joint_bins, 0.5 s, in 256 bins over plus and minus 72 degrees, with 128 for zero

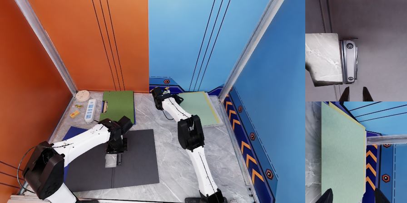R joints 22 145 128 -54 62 -11, 555 -240 117, 48 -76 -44, 7 -47 88, 52. L joints -36 100 72 -63 0 -41, 245 122 74, -1 0 -100, 9 -100 -1, 17. Camera -56 -40 835, 65 -2 -76, -2 -100 1

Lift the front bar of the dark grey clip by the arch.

128 133 116 144 129 130 139 128 131 120 139 128 128 44
